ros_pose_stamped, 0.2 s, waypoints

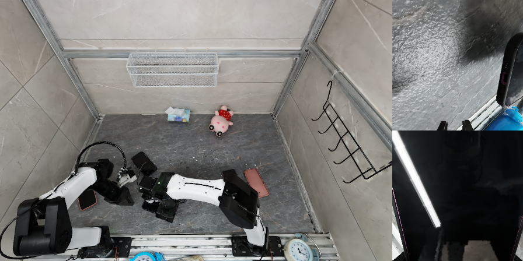R 130 43 69, 0 1 -100, 95 -32 0, 74. L 156 227 67, -18 -52 -83, -26 -79 55, 14. Camera -117 -57 888, 64 -1 -77, -1 -100 0
right_pose: {position: {x: 0.1298, y: 0.0429, z: 0.0689}, orientation: {x: -0.813, y: -0.583, z: -0.002, w: 0.002}}
right_gripper: {position: 0.0738}
left_pose: {position: {x: 0.1559, y: 0.2274, z: 0.0665}, orientation: {x: 0.945, y: -0.155, z: -0.050, w: 0.283}}
left_gripper: {position: 0.0143}

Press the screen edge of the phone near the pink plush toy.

right_pose: {position: {x: 0.1418, y: 0.0131, z: 0.0906}, orientation: {x: -0.827, y: -0.563, z: 0.007, w: -0.004}}
right_gripper: {position: 0.0602}
left_pose: {position: {x: 0.1558, y: 0.2274, z: 0.0665}, orientation: {x: 0.945, y: -0.155, z: -0.050, w: 0.283}}
left_gripper: {position: 0.0132}
